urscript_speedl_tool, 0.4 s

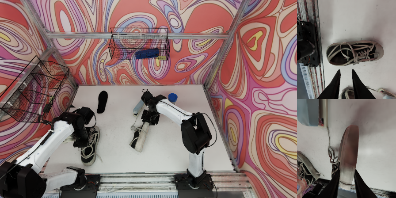R -7 771 429, -26 97 3, 94 26 -23, 30. L -348 740 287, -15 99 -2, -12 0 99, 25. Camera 873, 0 78 63, 100 0 0

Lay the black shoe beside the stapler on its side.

speedl(in_tool([-0.001, -0.006, 0.017, 0.04, -0.01, 0.00]), a=5) # right
rq_move(254) # right
speedl(in_tool([0.000, 0.000, 0.000, 0.00, 0.00, 0.00]), a=5) # left
rq_move(186) # left
